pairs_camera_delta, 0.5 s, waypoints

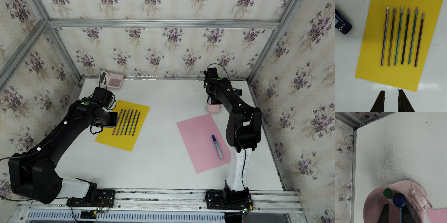R 289 -78 960, 48 12 87, -2 99 -12, 16. L -265 52 829, 0 24 97, 100 2 -1, 15. Camera 868, 1 -57 -82

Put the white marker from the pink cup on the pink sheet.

R: position x=+2 y=+4 z=+11 rotation rx=-1.3 ry=-1.2 rz=+0.9 grip=+1 | L: position x=+0 y=-1 z=+0 rotation rx=+0.3 ry=+0.0 rz=-0.2 grip=+1
